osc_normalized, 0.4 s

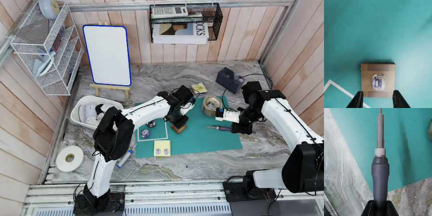R 229 -272 122, 7 19 -98, 93 -38 0, 15. L 317 -49 59, 18 -23 -96, -78 -62 0, 37. Camera -141 43 871, 56 -2 -83, -7 -100 -2

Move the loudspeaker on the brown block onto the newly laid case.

[0.000, 0.000, 0.000, 0.000, 0.000, 0.000, 1.00, 0.009, -0.008, -0.106, -0.010, -0.006, -0.038, 0.17]
